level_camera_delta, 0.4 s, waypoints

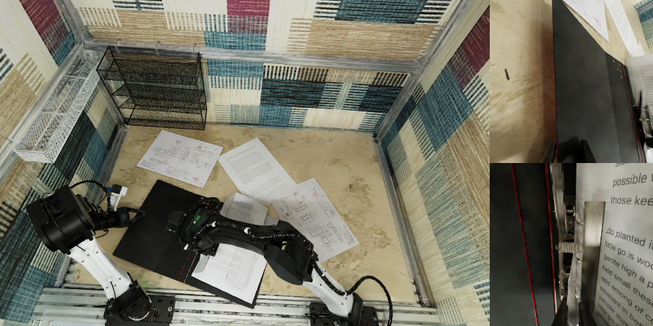R -113 941 305, -7 99 11, 94 10 -32, 8. L -348 942 423, 76 48 43, 62 -73 -28, 18. Camera 967, 2 82 57, 100 -3 0

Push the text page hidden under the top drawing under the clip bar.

R529511499497499486492 L501500500499501499496
